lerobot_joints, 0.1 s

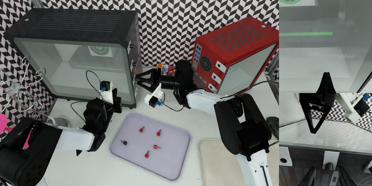R joints 22 137 96 41 -59 -98, 497 65 192, 14 99 0, -13 2 99, 39. L joints -20 106 40 60 -11 -1, 470 169 151, 98 -16 -12, -16 -99 0, 0. Camera 2 -2 725, 62 9 -78, 5 -100 -8
{"right_j1.pos": 22.4, "right_j2.pos": 136.6, "right_j3.pos": 96.2, "right_j4.pos": 41.3, "right_j5.pos": -59.0, "right_j6.pos": -97.5, "right_grip.pos": 42, "left_j1.pos": -19.7, "left_j2.pos": 106.4, "left_j3.pos": 40.5, "left_j4.pos": 59.9, "left_j5.pos": -10.6, "left_j6.pos": -1.0, "left_grip.pos": 0}

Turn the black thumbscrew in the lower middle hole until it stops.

{"right_j1.pos": 22.6, "right_j2.pos": 136.3, "right_j3.pos": 96.4, "right_j4.pos": 42.2, "right_j5.pos": -58.4, "right_j6.pos": -118.0, "right_grip.pos": 40, "left_j1.pos": -19.7, "left_j2.pos": 106.4, "left_j3.pos": 40.5, "left_j4.pos": 59.9, "left_j5.pos": -10.6, "left_j6.pos": -1.0, "left_grip.pos": 0}
